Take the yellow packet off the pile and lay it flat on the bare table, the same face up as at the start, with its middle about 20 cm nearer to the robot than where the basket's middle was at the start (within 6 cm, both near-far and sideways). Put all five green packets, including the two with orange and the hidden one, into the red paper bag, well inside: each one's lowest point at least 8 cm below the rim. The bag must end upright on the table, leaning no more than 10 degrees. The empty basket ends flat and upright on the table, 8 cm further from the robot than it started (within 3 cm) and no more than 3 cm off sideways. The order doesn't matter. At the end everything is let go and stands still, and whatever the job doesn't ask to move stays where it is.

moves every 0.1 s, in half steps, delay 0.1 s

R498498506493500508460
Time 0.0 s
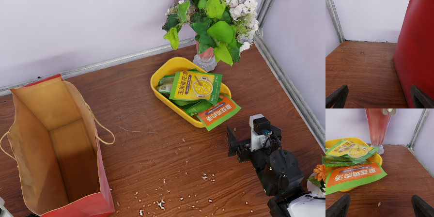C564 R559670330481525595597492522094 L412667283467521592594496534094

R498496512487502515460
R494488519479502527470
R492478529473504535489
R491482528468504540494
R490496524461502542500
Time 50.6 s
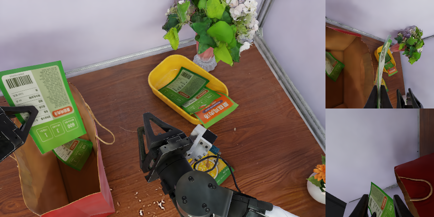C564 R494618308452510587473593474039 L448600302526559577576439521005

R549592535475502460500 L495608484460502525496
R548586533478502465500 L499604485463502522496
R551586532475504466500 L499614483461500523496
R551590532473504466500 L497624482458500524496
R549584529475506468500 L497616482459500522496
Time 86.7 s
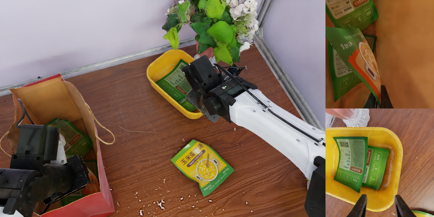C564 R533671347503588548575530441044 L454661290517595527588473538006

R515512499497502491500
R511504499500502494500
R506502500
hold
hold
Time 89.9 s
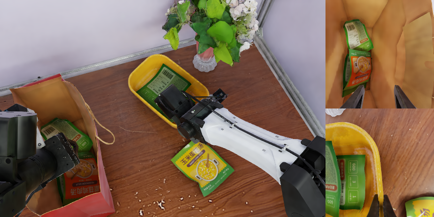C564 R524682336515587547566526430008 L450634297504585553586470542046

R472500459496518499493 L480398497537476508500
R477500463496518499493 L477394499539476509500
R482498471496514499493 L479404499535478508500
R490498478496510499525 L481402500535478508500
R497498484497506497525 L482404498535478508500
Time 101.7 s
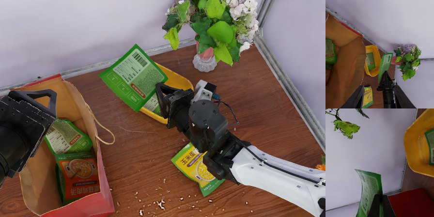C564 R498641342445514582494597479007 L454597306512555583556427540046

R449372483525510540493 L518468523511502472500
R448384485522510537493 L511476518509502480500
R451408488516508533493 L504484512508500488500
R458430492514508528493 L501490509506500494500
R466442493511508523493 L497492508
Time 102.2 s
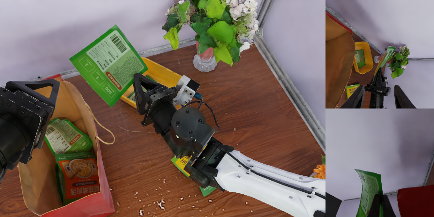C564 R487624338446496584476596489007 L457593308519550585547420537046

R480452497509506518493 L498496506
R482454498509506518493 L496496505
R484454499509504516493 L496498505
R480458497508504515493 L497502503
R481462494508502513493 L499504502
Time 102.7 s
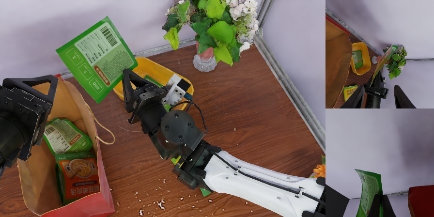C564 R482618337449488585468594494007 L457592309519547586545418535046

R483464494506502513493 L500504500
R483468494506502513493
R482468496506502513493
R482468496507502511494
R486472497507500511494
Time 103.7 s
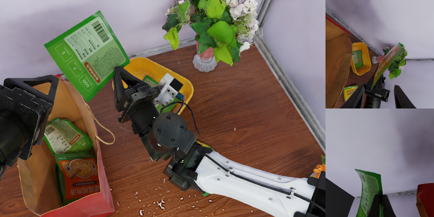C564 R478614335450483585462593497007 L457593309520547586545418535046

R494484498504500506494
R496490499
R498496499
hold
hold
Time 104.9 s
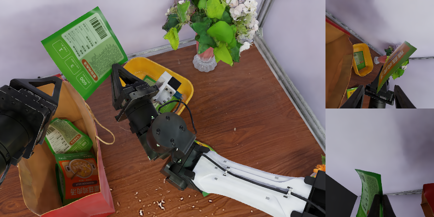C564 R478611335451479585460591499007 L457595310520548586552421533046

L512466515534522537500
L514460515538524538500
L515456513538526538500
L515458518538526538500
L516460520538526538500
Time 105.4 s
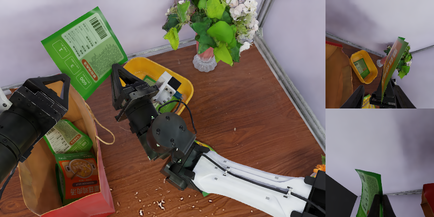C564 R478611335451480585460591499007 L458596314522540589570430514046

L518470535534520532500
L521478551527516526500
L522486560520510517500
L524502567511508510500
L520498547509506505460
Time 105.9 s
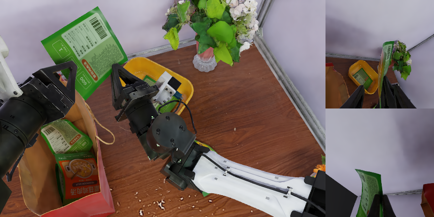C564 R478611335451479585460591499007 L460594321525531592581441498046

L515484524509504503460
L514472509510504501476
R503494499 L508474507509502503500
R503494499 L506474506509502503500
R503494499 L506476506508502503500
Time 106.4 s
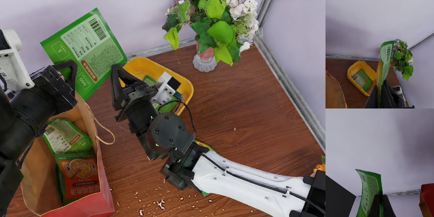C564 R477612335451480585461592499007 L462596325527532591581441497004

R503496499 L504478506508500503497
R501500498497500501520 L503482505508500501497
R501502498498500499520 L501484504506500500497
R501502498498500499515 L501486504506500500497
L499496502
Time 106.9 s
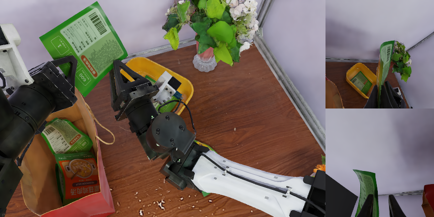C564 R478611336451479585459591499025 L462593326527528592582443494004

L500508500
L502510501
R513510475499500497505 L502510501
R527516452499500496505 L500510500
R538518430 L482512485489494496497
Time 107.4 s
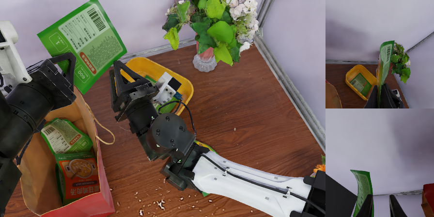C564 R478613334451481585460592498028 L462592326527527592582443493004

R546504425 L464516469480488496497
R539490452507504498510 L445518450471480492497
R532488481509508491510 L425512433467474491497
R521492501509508486506 L428494430473476491497
R519504506510508476500 L428484419473474491497
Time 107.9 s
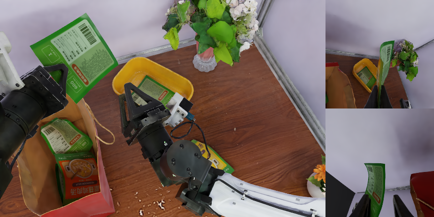C564 R483615324450483585464593498039 L456598323521539590581441507004

R519512506509510465500 L430484413472474491497
R517516506508508465500 L438492420473476491497
R518520508508508458500 L434512419466476493497
R520524511508510452500 L433528417461474496497
R520526511506508458500 L446524427467478497497
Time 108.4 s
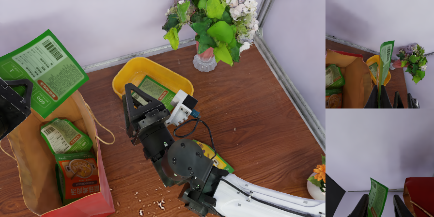C564 R485616324450487585479598503039 L443596313510550586576441526004

R520526511507508454500 L454548436463480503497
R520528511508506450500 L460572442458480507497
R518524510508506458500 L468564451464484507497
R518522510507504460500 L475576466466486512497
R516522509507504460500 L485590480467490516497
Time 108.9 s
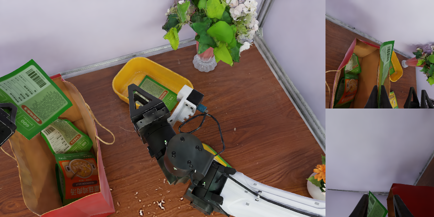C564 R487619325450495587503600508039 L436602305500564577574449543004

R516520509508502458500 L491606489464492520497
R518518510508502458500 L499610496465496522497
R518514508508502458500 L502608501467498523497
R516512508508500458500 L501606504468500525497
R511506506506500468500 L497572503477498520497
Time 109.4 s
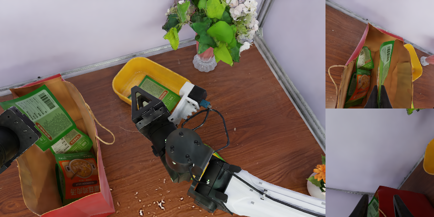C564 R489623327452504588526596510039 L436620306491576564578465552004

R512506508507498466500 L496570505477500518497
R511504510509498461500 L496576505477500518497
R512500508509498467500 L496568501479500514497
R514498509509496461500 L497584501473502512497
R514502509511494455500 L497588503469502511497
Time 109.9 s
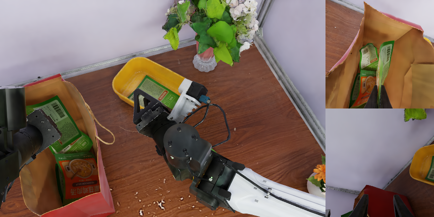C564 R491626328453512588546588513039 L438632309485582556581478554004

R517504512511492449500 L498598506466504512497
R517508512511492447500 L501602509463504509497
R517512512510490444500 L501584504466504508497
R515514511511488442500 L497564501470504507497
R517512512511486442500 L496536486479502506497
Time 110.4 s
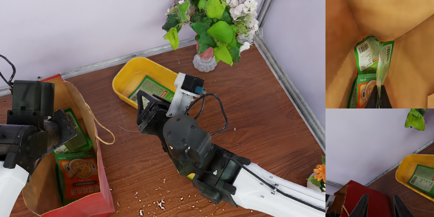C564 R494630330455522586570569519039 L438651315484589542583490554004

R518512510511486442500 L497518478484502505497
R516514509510484444500 L496506473486500504497
R516514509508484444500 L496506473486500504497
R515514511508482444500 L496504473488500504523
R517516512508482444500 L496508473488500504523
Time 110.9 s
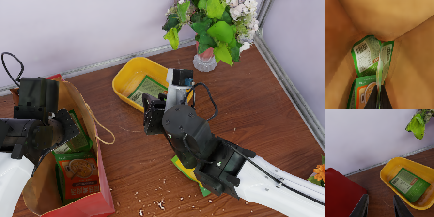C564 R497633332457533584587541528039 L438653316484591539584492553007

R515522511508480444500 L494480466497498503516
R515526511506478443500 L496448463508496501500
R509522509503482459500 L496448467511496499500
R508520509503484465500 L497422465522494499500
R505524510501484466500 L497410465526492498500
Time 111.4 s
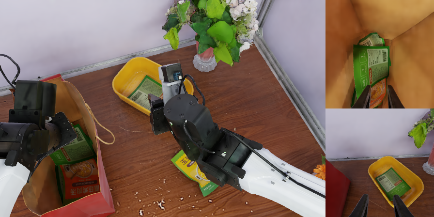C564 R500635334460542581591514538039 L438650312483590540584493554026

R505526510501484465500 L497404463530492497500
R503520511501488473500 L498422474526492498500
R503526511501488471500 L503424473527492496520
R504530512500486468500 L507424473527492494521
R506530515501484466500 L509418465530492493511
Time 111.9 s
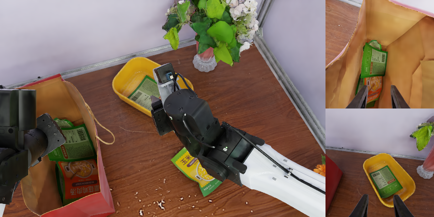C564 R501637334461547579589497545039 L438634307482583552583484554040

R504526512501488473500 L507428473525494494500
R503524511501486473500 L509422472527494494500
R503526511499484470500 L514422471528494492500
R504528514500484468500 L520416465530494491500
R504526512500486475500 L515432469526494492500
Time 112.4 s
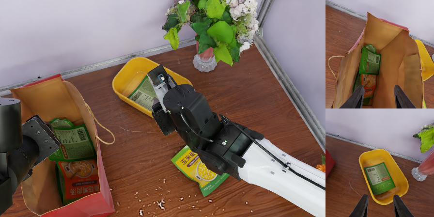C564 R502639335463553577583482552039 L441621302483576563582475552046

R506530513500482468500 L513428468528492492500
R508534513498478461500 L515428469528492492500
R506528513498482468500 L512446477521494492500
R506532513499478466500 L505464485516494495500
R509538511498476461500 L496478492512494496500
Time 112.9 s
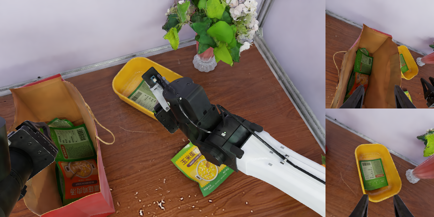C564 R504642337466558574573467560039 L445609297485567573580465549046

R509540516498470455500 L497488497508496496500
R511542516497468453500 L497490497508496496500
R512544515497466451500 L497490497505498497500
R513546513497464451500 L497490497505498497500
R513548511496462450500 L499490497
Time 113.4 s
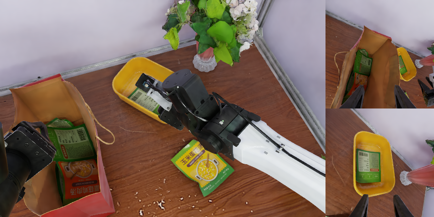C564 R506646340470566569552451570039 L444608296484565574579463549046

R513546511495460452500 L499492497
R513546511492460453500
R513546511492460453500
R514548509492458453500 L499506502
R516550508492458455500 L500504500
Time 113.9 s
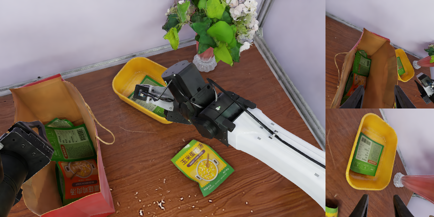C564 R508650342474573563524442577039 L444606296484564576578462549046

R516552508490456454500 L500504500
R516550509489456456500
R516550509489454458500
R517552506487454458500
R518554504487452458500
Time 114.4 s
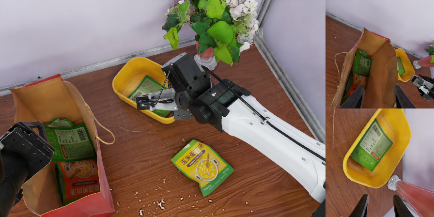C564 R510656345480581555486442580039 L444607296484564575578462549046

R518554504486452460500
R516554501485454463500
R516550501484458467500
R515546499484464472500
R514544496485466474500
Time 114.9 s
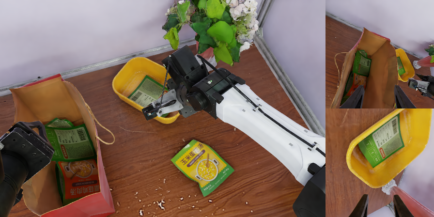C564 R512660347484586548457450575039 L444607296484564575578462549046

R514544496485468476500
R514546496485470476500
R513544498485474480500
R513540494486482485500
R511534491487488489500
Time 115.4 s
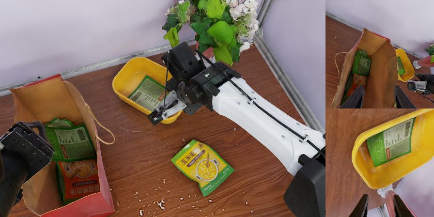C564 R513664348487589543438459567039 L444607296484564575578462549046

R507528492489494494500
R506526494489496494500
R506528494489498496500
R506528494489498496500
R506526494491498497500
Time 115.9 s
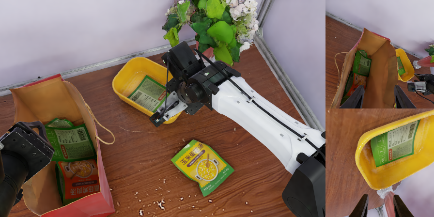C564 R514665348488590541435462565039 L444607296484564575578462549046

R504518495492498497500
R501506496
hold
hold
hold
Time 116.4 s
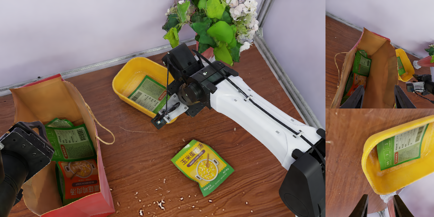C564 R514668347489592537434466566039 L444607296484564575578462549046

R503504505500492494500
R504510506499484489500
R508516507496478486500
R509518503496480486500
R509518503494478485500
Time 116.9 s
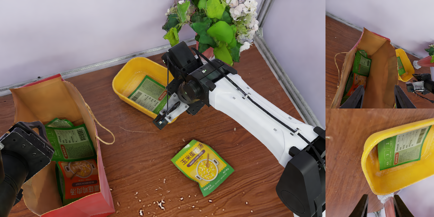C564 R514668348490593536429468563039 L444607296484564575578462549046

R509516503494476485500
R506514502494480487500
R507512498495486490500
R506508494496492494500
R504506493497496497500
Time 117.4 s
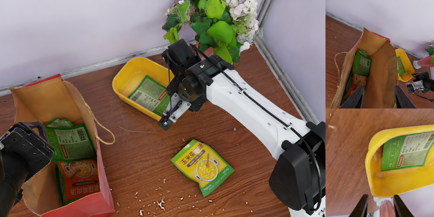C564 R516671349492594532420475554039 L444607296484564575578462549046

R504504495
R503504497
R503504497
R503502497
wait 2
R500518494
R497534491
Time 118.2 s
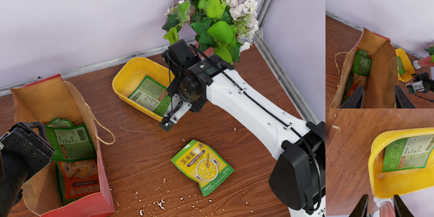C564 R516671349493595531419476553039 L444607296484564575578462549046

R495550490
R489548496
R485536506509500505500
R485526512509500505500
R485510514509500505460
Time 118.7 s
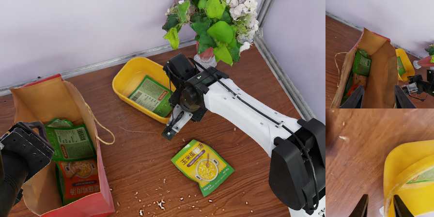C564 R518682346496596527418481554039 L444607296484564575578462549046

R485500512509500505460
R489500507507500504483
R491502503505500504495
R491502503504500501494
R491502503504500501495
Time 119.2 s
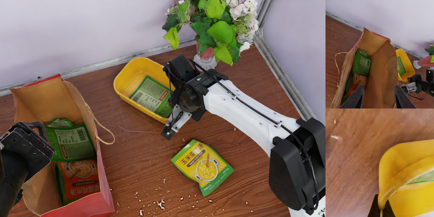C564 R517683347494595530418478554006 L444607296484564575578462549046

R491502495504506501495
R492500487504514501495
R490500473502526501495
R490500461502534501495
R489500452500540500495
R490500446497542501495
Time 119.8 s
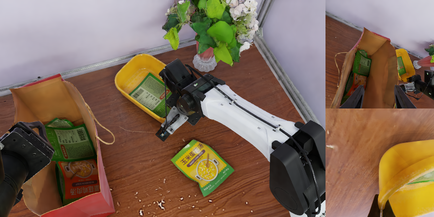C564 R516682345497594534425475562006 L444607296484564575578462549046

R492500447496544499494
R497500446494546498495
R499498447492546497495
R501498448492546497495
R499496451493546496494
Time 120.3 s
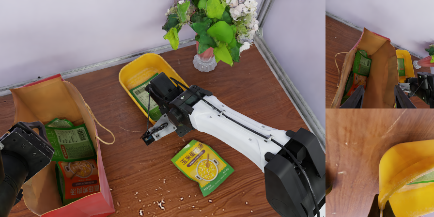C564 R512683338503594535444472578006 L444607296484564575578462549046

R499496458493544496494
R500496468496536494495
R503496480497534495494
R504496482499532496494
R499496483499532496495
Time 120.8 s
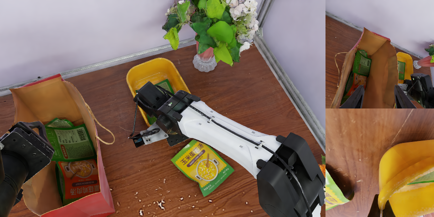C564 R510683332510595531460475588006 L444607296484564575578462549046

R501496484499526496495
R499496485499524496494
R499496485499524496494
R499496489499520496495
R503496492499514496495
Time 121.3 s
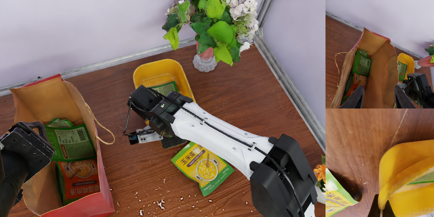C564 R509683330514594530473475593006 L444607296484564575578462549046

R504496495499508496495
R505496497499504496494
R503496497
R503496499
R503496499
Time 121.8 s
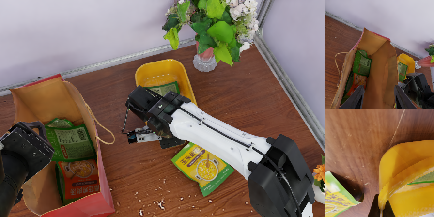C564 R509683329516594529478475594006 L444607296484564575578462549046

R503496499
R503496499
R502496501
R503496503
R501496504
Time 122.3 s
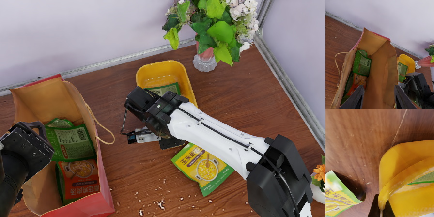C564 R509683328517595528478476595006 L444607296484564575578462549046

R501498504
R501498504
R501498504503500499540
R501498504503500499540
R499498502500500500527
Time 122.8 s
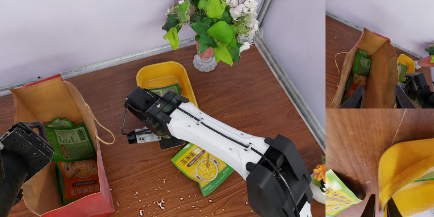C564 R509682329518594529478475594031 L444607296484564575578462549046

hold
R497504497
R499504497
R499486496
R500466494
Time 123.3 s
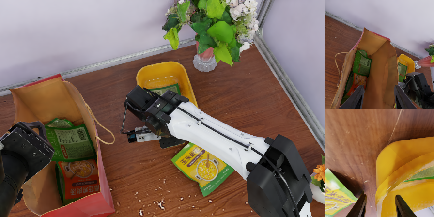C564 R509682329518594530478474594045 L444607296484564575578462549046

R496440499501498511540
R495426503504498520540
R481432525504492533528
R467430550504488546509
R467440548505490542505
